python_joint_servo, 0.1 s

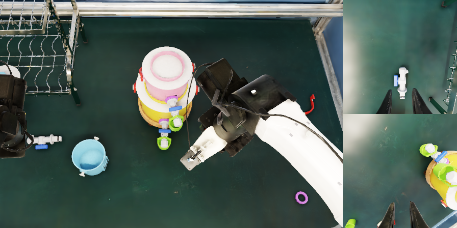R joints 33 90 83 -73 -3 -98, 258 -134 182, 11 12 -99, 75 64 16, 22. L joints -3 83 58 -52 -17 -96, 290 341 116, 24 29 -93, 96 5 26, 28. Camera -4 4 866, 43 -6 -90, -3 -100 5
right.servo_j([0.573, 1.574, 1.441, -1.282, -0.044, -1.718])
right.gripper.move(0.022)
left.servo_j([-0.051, 1.442, 1.014, -0.906, -0.299, -1.671])
left.gripper.move(0.028)

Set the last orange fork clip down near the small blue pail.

right.servo_j([0.455, 1.499, 1.363, -1.259, -0.070, -1.669])
right.gripper.move(0.024)
